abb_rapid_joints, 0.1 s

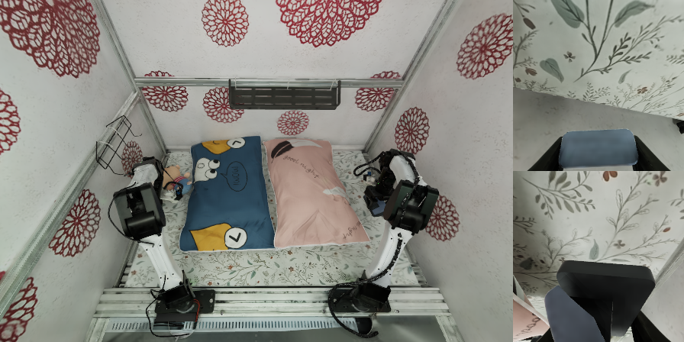R joints -21 129 110 -86 5 -27, 346 -457 87, -24 -1 -97, 11 -99 -1, 52. L joints 21 121 93 -64 -25 89, 343 510 75, -15 38 -91, -93 -36 1, 60. Camera -127 64 892, 64 -1 -77, -1 -100 1
T_ROB_R: MoveAbsJ [-21.2,128.6,110.4,-86.4,5.4,-26.9], vmax, fine, tool0;
T_ROB_R: g_MoveTo 52.1;
T_ROB_L: MoveAbsJ [20.9,120.5,93.1,-64.0,-24.6,89.4], vmax, fine, tool0;
T_ROB_L: g_MoveTo 59.9;

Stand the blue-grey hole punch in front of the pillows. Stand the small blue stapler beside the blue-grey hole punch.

T_ROB_R: MoveAbsJ [-21.2,126.7,110.6,-87.3,5.2,-27.0], vmax, fine, tool0;
T_ROB_R: g_MoveTo 47.5;
T_ROB_L: MoveAbsJ [20.8,121.0,93.2,-64.0,-24.5,89.3], vmax, fine, tool0;
T_ROB_L: g_MoveTo 54.7;
